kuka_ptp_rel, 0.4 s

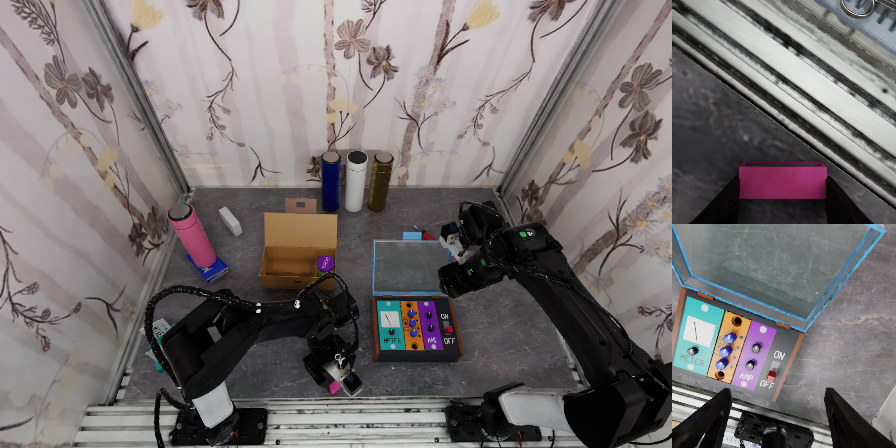R joints 16 76 77 -77 0 -4, 250 -230 209, 23 7 -97, 34 -94 2, 72. L joints -52 99 51 -43 31 90, 96 43 20, -41 -29 -87, -59 80 1, 59. Camera -116 62 882, 62 -2 -78, -1 -100 1

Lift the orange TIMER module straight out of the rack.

R: PTP_REL {A1 7.98, A2 2.91, A3 -2.81, A4 1.71, A5 -0.10, A6 -17.45}
R: GRIP(84.1)
L: PTP_REL {A1 8.33, A2 -12.17, A3 -3.24, A4 -4.30, A5 -2.13, A6 -15.94}
L: GRIP(48.1)
